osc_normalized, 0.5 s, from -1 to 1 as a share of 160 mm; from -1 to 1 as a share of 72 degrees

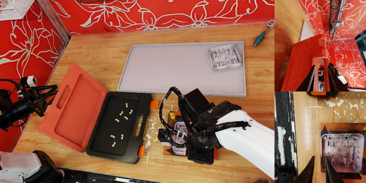R 133 -142 53, -2 34 -94, 100 -1 -2, 27. L 250 309 195, 70 -70 -13, -1 -19 98, 32. Camera -92 -191 705, 53 32 -79, 19 -95 -26

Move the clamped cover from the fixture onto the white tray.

[-0.003, 0.036, 0.007, 0.064, -0.005, 0.019, 0.40, 0.000, 0.000, 0.000, 0.000, 0.000, 0.000, 0.31]
